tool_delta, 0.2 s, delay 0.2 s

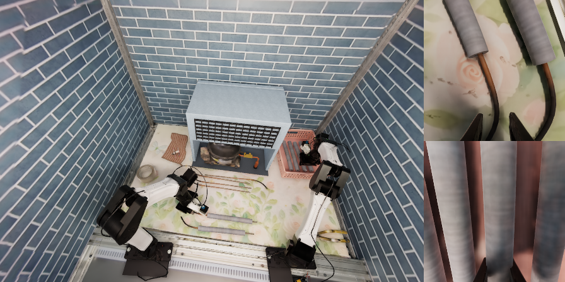R 555 882 550, -2 99 17, 100 3 -5, 20. L -90 869 275, 30 94 -18, -49 -1 -87, 28. Camera 906, 0 77 64, 100 0 0

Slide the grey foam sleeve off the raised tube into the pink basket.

R503504501498500500494 L499500503500499499499
